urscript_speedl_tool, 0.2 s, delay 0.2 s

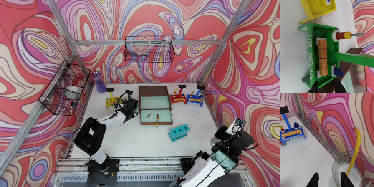R 479 620 257, 57 42 71, 79 -4 -61, 31. L -93 780 516, -9 65 75, 26 -71 65, 21. Camera 885, -1 77 64, 100 1 0

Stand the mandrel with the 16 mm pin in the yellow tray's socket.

speedl(in_tool([-0.011, -0.029, -0.010, 0.01, -0.08, -0.04]), a=5) # right
rq_move(171) # right
speedl(in_tool([-0.001, -0.001, -0.001, -0.01, 0.00, 0.01]), a=5) # left
rq_move(197) # left
